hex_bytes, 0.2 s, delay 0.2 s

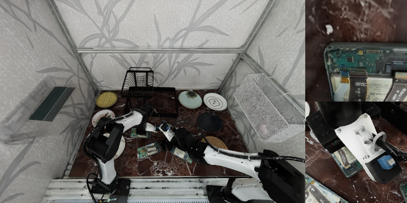R 54 673 292, -66 52 54, 63 0 78, 94. L -68 773 373, -1 99 12, -10 12 -99, 0. Camera 795, 0 77 64, 100 0 0

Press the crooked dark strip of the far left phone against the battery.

8008008008008008000078038667F87F88077FEFFF
